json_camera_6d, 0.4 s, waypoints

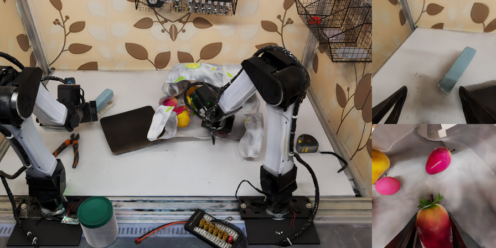R 125 -3 1133, 25 8 97, 94 21 -26, 48. L -376 -46 1111, -20 -17 97, 98 -12 18, 92. Camera 756, 0 -76 -65
{"right": {"position": [0.125, -0.003, 1.133], "rotation": [0.227, -0.974, 0.019, 0.941, 0.214, -0.260], "gripper": 0.048}, "left": {"position": [-0.376, -0.046, 1.111], "rotation": [-0.087, -0.979, -0.186, 0.975, -0.122, 0.184], "gripper": 0.092}}

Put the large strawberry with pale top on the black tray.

{"right": {"position": [0.127, -0.012, 1.122], "rotation": [0.221, -0.975, 0.027, 0.941, 0.206, -0.269], "gripper": 0.044}, "left": {"position": [-0.377, -0.046, 1.111], "rotation": [-0.087, -0.979, -0.187, 0.975, -0.122, 0.184], "gripper": 0.092}}
